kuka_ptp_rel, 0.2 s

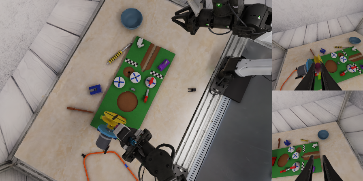R joints -1 63 62 -33 0 11, 344 -309 281, 83 -1 -55, -12 -98 -16, 24. L joints -36 68 68 -26 -22 -3, 340 141 323, 89 -18 -41, -25 -96 -12, 12. Camera 318 72 845, 6 -12 -99, -89 -46 0

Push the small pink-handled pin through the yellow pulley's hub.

R: GRIP(23.5)
L: PTP_REL {A1 2.18, A2 -1.23, A3 -5.41, A4 8.29, A5 -0.52, A6 -4.87}
L: GRIP(0.0)
